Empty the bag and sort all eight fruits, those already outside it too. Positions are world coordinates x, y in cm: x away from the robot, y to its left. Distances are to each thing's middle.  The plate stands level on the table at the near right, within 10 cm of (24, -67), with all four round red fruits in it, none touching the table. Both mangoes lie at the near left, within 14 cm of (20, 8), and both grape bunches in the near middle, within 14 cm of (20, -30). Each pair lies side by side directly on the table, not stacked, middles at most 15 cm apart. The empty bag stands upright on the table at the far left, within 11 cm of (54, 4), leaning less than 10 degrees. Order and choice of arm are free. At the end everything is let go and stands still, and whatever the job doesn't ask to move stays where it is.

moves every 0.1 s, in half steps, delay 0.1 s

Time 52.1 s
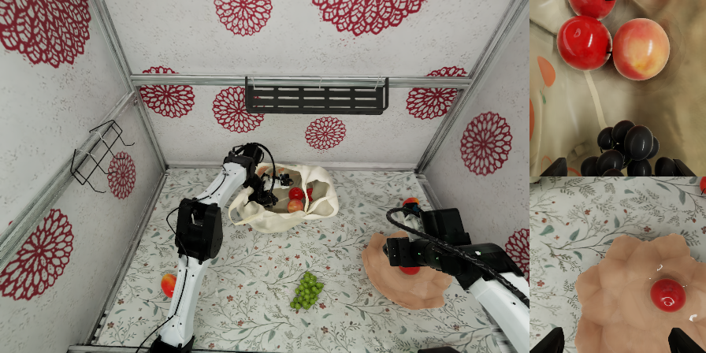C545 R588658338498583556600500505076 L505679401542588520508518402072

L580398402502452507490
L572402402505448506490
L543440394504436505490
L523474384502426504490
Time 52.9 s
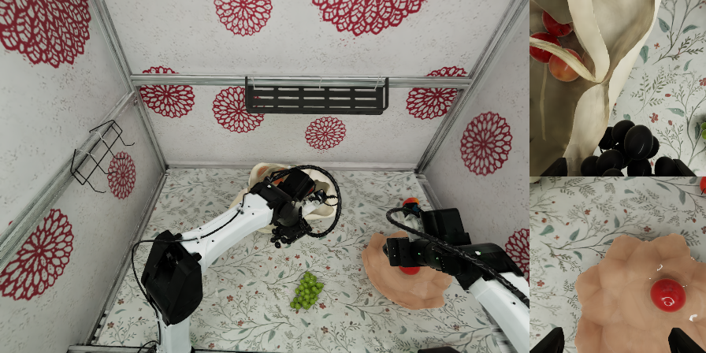C545 R586658339496583556600500506076 L517669354521590537557520420072

R417474553504504498505 L469620431510438490490
R401468568504512498505 L480620447514448488490
R391464580507516498506 L491606488514462488490
R390464585508522499500 L496594515512474491490
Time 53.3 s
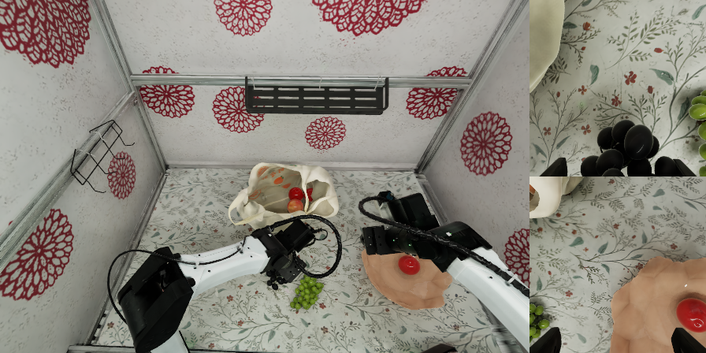C545 R569654348494583556599500511082 L512687341515590541570519432072

R393472584508522499500 L504568531513482492490
R393478584507522498500 L505564529510488497490
R394494580504520495505 L495554519506492502490
R395506578501518496505 L490542513502494504490
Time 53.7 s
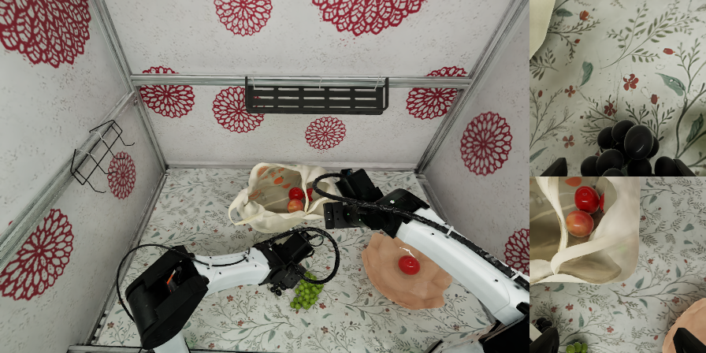C545 R543649366495580560600501507087 L515692344519587546575518436072

R403538572496514495500 L487534510501494506490
R409564569492512497500 L484534508500494507490
R429598564490508497500 L481534505498494509490
R442616566487504498500 L479536504499494512490
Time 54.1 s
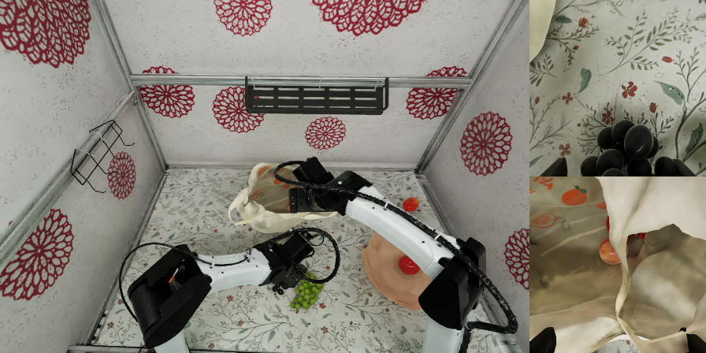C545 R527656377496581558600502505088 L515693345520586547576518437072

R465604559490502497500 L482532501497496510490
R475582556492498501500 L486522499500496507490
R489542534 L492508501
R500514523
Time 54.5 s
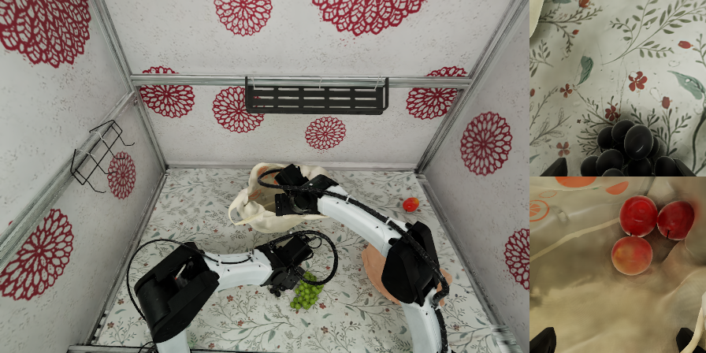C545 R521671385496585553600501505088 L513697345515587547576520438072

R503502510
R502504504
R504510501
R504510501
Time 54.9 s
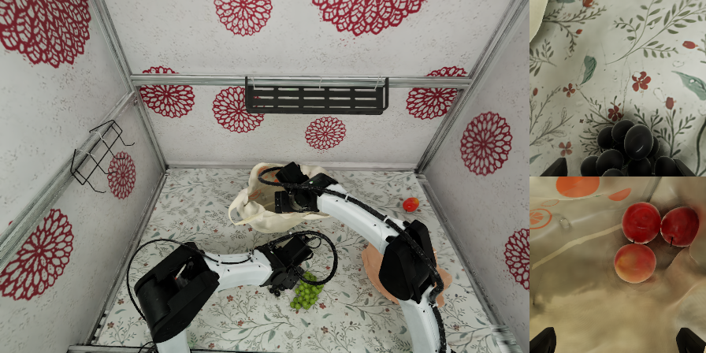C545 R521670386495584554600503505088 L513697345514587548576521439072

R504510501
R506510499
R504510501
R504510501
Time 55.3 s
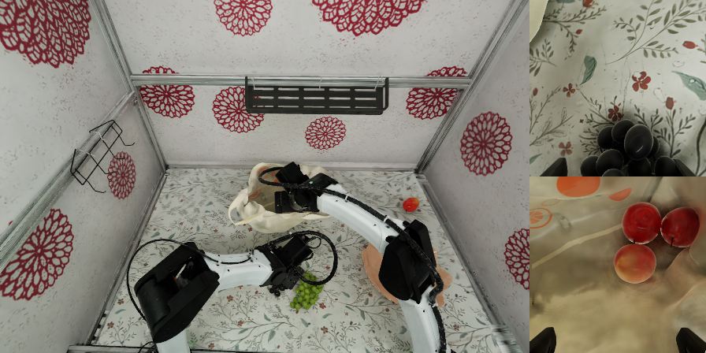C545 R521671386495584554600502505088 L513697345514587548576521439072

R503508500
R503504500
hold
hold
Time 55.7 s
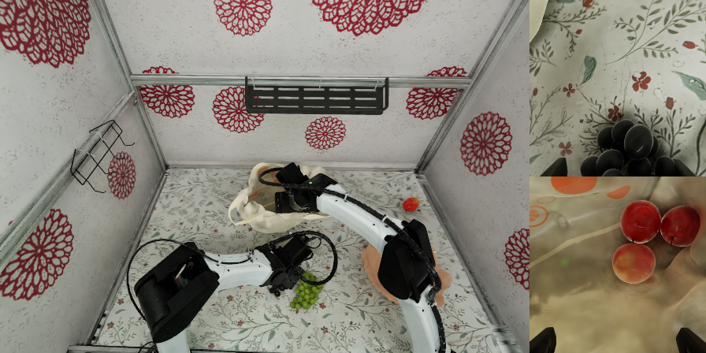C545 R521672387495585553600502505088 L513697345514587548576521439072

hold
R508522513500496497494 L503500500500502500523
R511542528498494496494 L501498498500502500523
R523570563494490495493 L501498498500502500520
R531590589489486494500
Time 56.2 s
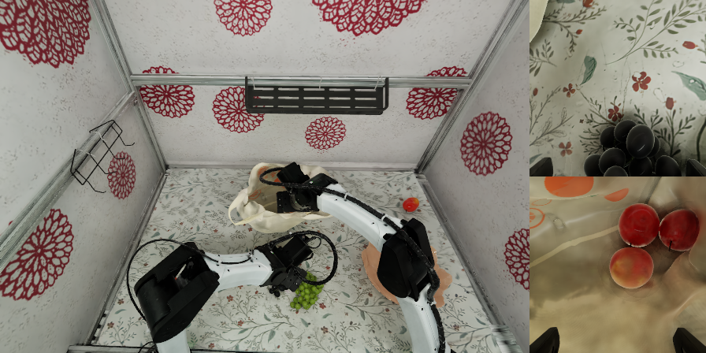C545 R524676390496585552600500507081 L513697345515587548576521439093

R521592584494488498500 L502486494
R508582562499490502500 L500472490
R489560532500490503500 L493444477498500499500
R473546522504490505500 L488416466
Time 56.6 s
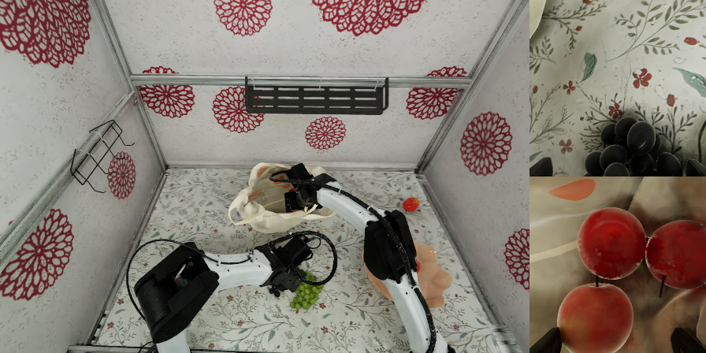C545 R530693402497588548600498509080 L511694344513587547576521439093

R475540516505494504500 L446422449498494496500
R481530515505496504500 L407446434496492495500
R483516509505496504500 L365488423491488498500
R486508505 L349516420486486502500
